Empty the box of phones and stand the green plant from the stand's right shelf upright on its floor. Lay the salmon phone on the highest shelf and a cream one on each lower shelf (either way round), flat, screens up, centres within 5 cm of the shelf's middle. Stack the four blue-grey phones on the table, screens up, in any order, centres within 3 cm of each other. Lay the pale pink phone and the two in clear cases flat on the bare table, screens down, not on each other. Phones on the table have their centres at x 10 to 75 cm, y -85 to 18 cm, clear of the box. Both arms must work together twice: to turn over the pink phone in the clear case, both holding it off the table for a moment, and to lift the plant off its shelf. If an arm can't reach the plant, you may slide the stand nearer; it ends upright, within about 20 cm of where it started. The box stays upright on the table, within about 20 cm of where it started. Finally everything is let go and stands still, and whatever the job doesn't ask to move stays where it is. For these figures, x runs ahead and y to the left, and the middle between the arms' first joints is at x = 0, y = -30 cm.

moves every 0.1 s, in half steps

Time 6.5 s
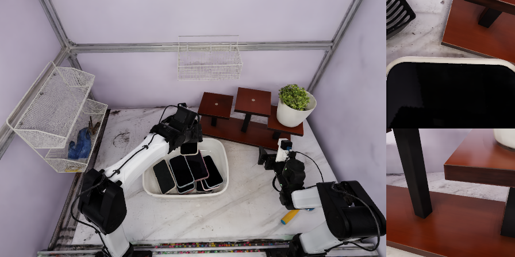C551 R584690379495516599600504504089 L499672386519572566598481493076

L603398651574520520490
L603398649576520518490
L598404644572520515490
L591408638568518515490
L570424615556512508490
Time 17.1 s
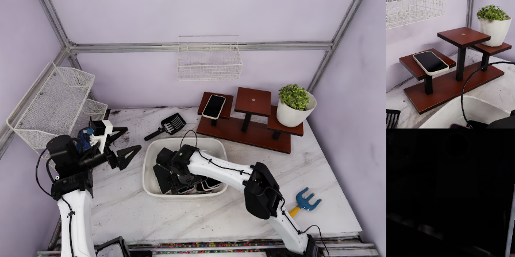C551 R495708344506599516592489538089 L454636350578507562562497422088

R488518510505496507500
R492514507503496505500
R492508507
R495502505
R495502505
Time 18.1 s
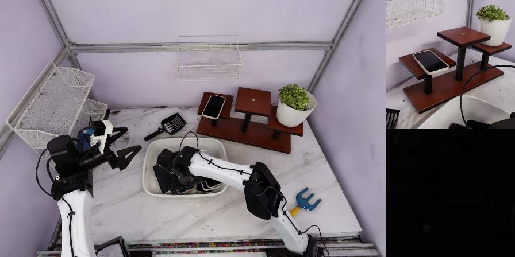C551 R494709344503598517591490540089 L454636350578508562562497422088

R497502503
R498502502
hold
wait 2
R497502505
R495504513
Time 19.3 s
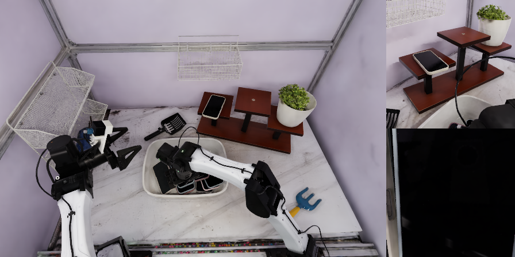C551 R491706349498598520592494539084 L454637350578508562562497422088

R510530492492500488500
R510528492494500491479
R509526494494500491479
R508524493494500491490
R501518494495500495500
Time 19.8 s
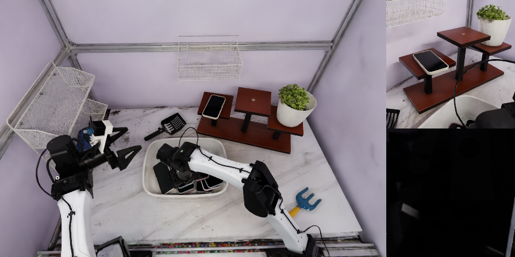C551 R493708349501598519592491539063 L454637350578508562562497422088

R501514494
R503514495
R503488495
R503460497
R540440494499498504500
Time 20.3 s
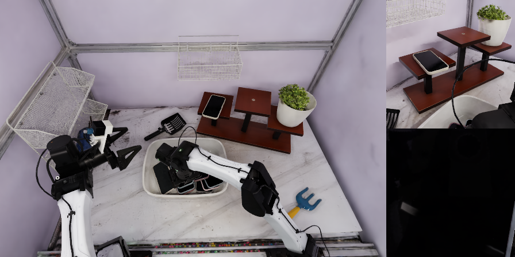C551 R493707349503598517591490539063 L454637350578508562562496422088

R577420492502494511500
R621414479508490520500
R641406479515488528500
R636410478524484540500
R621418477533480546500
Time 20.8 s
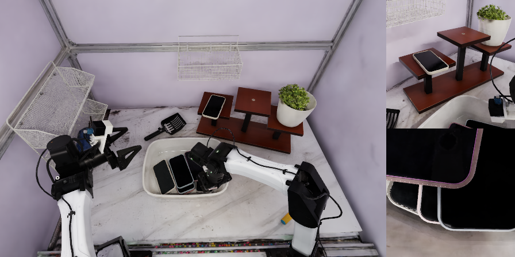C551 R523700340498599515590496542063 L454637350578508562562496422088

R618430476535478546500
R618438472534476542500
R618452466529476535500
R619464452525474528500
R613492430512468513500
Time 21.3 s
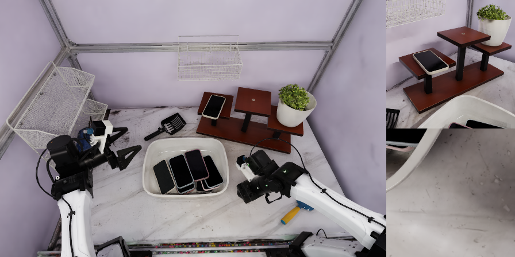C551 R553695331478594526587507549063 L454637350578508562562496422088

R609516413500462498500
R598548396483456482500
R592570385471452471500
R560586410476458479500
R532590444486470487500
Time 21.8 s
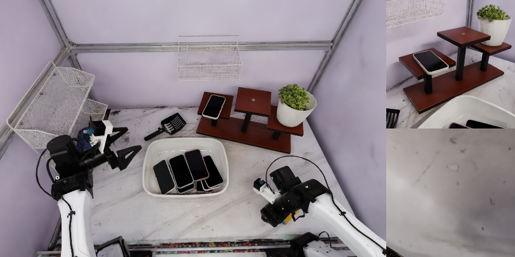C551 R571706314485598509578506563063 L454637350578508562562496422088

R511564478498480498500
R497534505509488504500
R492518521515494505500
R492520521515496507500
R493522513511498504500
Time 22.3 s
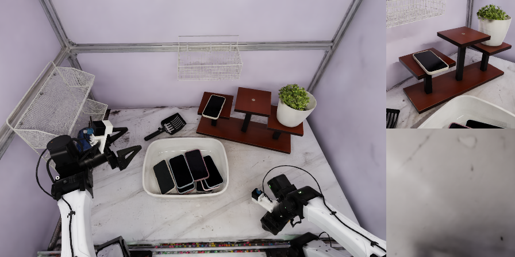C551 R573718310488599503573507568063 L454637350578508562562496422088

R493518513511498504500
R493506515511498506500
R495498515511500506500
R494494511511498504500
R494494507509498504500
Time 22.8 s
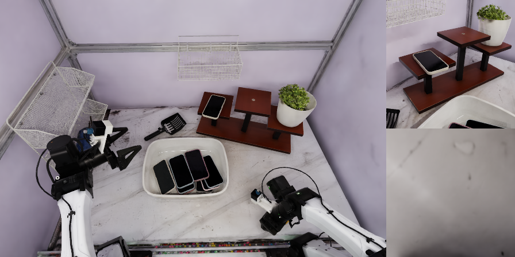C551 R573720311488599504573506568063 L454637350578508562562496422088

R494494507509500504500
R497494505507500504500
R497494505507500504500
R497496503
hold
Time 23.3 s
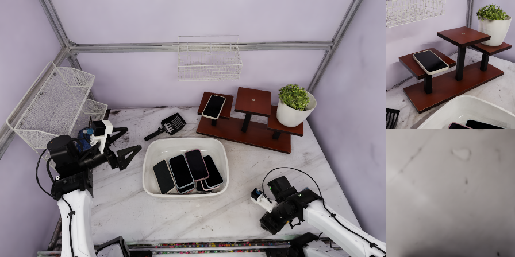C551 R572719311486599508573505569063 L454637350578508562562496422088

hold
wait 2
R496456501
R493412503
R453386529495506495507
R416386548488510489507
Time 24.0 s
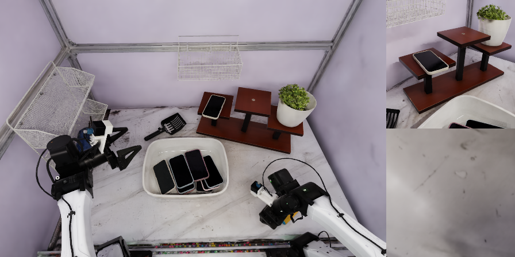C551 R567706316484598511571504571068 L454637350578508562562496422088

R386420554481518482512
R381448559483530476508
R377460560495534476513
R372458565504536480510
R367466566510538482507
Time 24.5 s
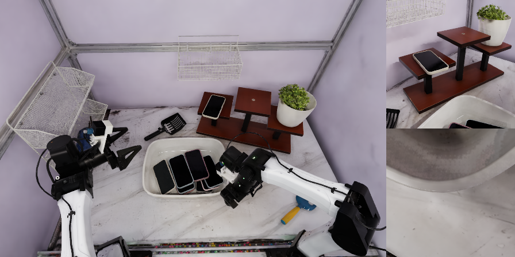C551 R536695328493600503576503564087 L454637350578508562562496422088

R368472564512538482500
R367478560514538481500
R367478558516536481500
R377484551518536483500
R390488544520534484500
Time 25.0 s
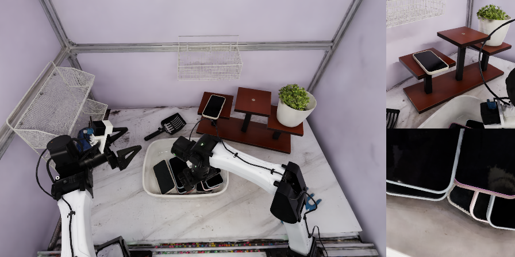C551 R502690341498599513586496550088 L454637350578508562562496422088

R424504531518532483500
R448520524516528483500
R490546510510522482500
R512562509508514483500
R523550507505510487500
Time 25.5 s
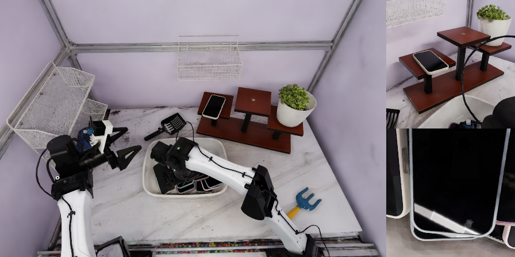C551 R493698342507599516591488540088 L454637350578508562562496422088

R510520512509506496500
R496486520514504503500
R498478518514504503500
R503478515512504501500
R503478513510502500500
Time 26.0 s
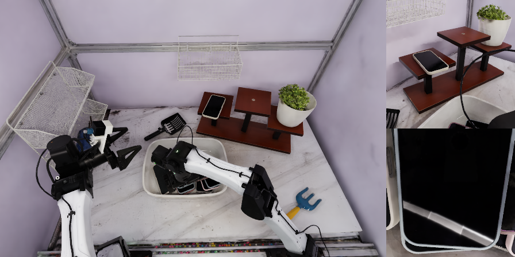C551 R493701343508598517591486538088 L454637350578508562562496422088

R504480511510502500500
R502480509508500502500
R501482506
R500490502
hold
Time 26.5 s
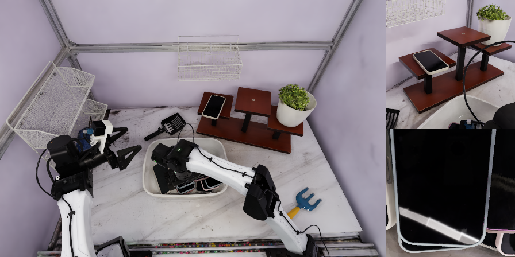C551 R494698345507597521592485537088 L454637350578508562562496422088

R498506498
R498506498
R498506498
R498506498
R498506498
R498506498
R498506498
R498506498
R498506498
R500506500
R500504500
R501530496501504496500
R499554494503508495500
R501552494503508495500
R502534498503506497500
R503526507504504499500
